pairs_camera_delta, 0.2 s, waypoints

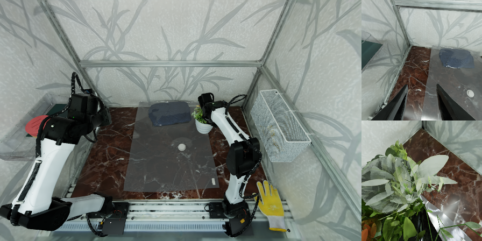R 197 5 876, 34 22 91, 70 59 -40, 6. L -353 -23 660, -21 -21 96, 97 -17 18, 54. Camera 883, -1 -64 -77

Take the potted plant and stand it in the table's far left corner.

R: position x=-120 y=+23 z=-41 rotation rx=+3.8 ry=-13.7 rz=-15.0 grip=-6 | L: position x=+120 y=+28 z=+40 rotation rx=-1.4 ry=+14.1 rz=+13.2 grip=-23
